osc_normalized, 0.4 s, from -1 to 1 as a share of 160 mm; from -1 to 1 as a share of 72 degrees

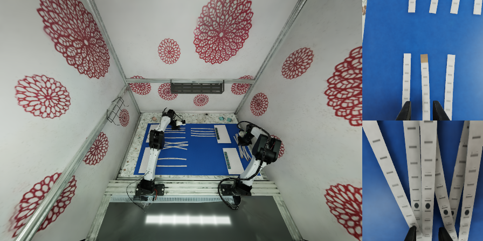R 347 -466 21, 1 0 -100, -15 -99 0, 23. L 523 105 37, 10 -52 -85, -99 -4 -9, 23. Camera -94 83 881, 65 0 -76, 0 -100 0

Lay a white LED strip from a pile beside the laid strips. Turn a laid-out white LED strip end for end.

[-0.002, -0.002, 0.001, 0.000, 0.000, 0.000, 0.50, -0.001, 0.002, -0.005, 0.000, 0.000, 0.000, 0.50]
